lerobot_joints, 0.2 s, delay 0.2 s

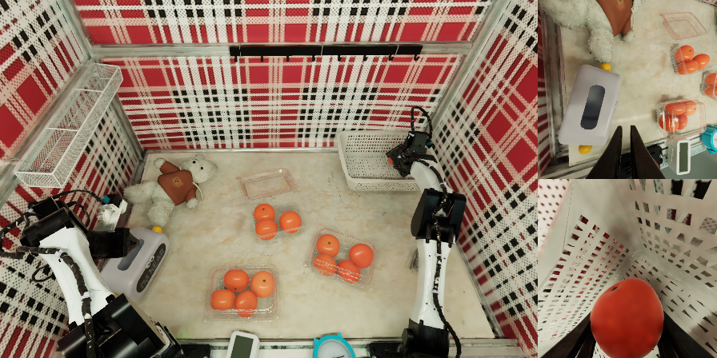R joints -13 154 134 -25 0 45, 665 -454 48, 69 -15 -70, -64 -58 -50, 64. L joints 43 74 71 -77 30 40, 230 401 210, 44 -27 -86, -6 -96 27, 12. Camera -120 55 890, 64 0 -77, -1 -100 0
{"right_j1.pos": -13.0, "right_j2.pos": 153.9, "right_j3.pos": 134.5, "right_j4.pos": -25.2, "right_j5.pos": -0.3, "right_j6.pos": 44.9, "right_grip.pos": 68, "left_j1.pos": 42.8, "left_j2.pos": 74.2, "left_j3.pos": 71.0, "left_j4.pos": -76.8, "left_j5.pos": 30.1, "left_j6.pos": 39.7, "left_grip.pos": 13}

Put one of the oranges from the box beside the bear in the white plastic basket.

{"right_j1.pos": -13.0, "right_j2.pos": 153.9, "right_j3.pos": 134.4, "right_j4.pos": -25.2, "right_j5.pos": -0.3, "right_j6.pos": 45.0, "right_grip.pos": 89, "left_j1.pos": 42.8, "left_j2.pos": 74.2, "left_j3.pos": 71.0, "left_j4.pos": -76.8, "left_j5.pos": 30.1, "left_j6.pos": 39.7, "left_grip.pos": 12}
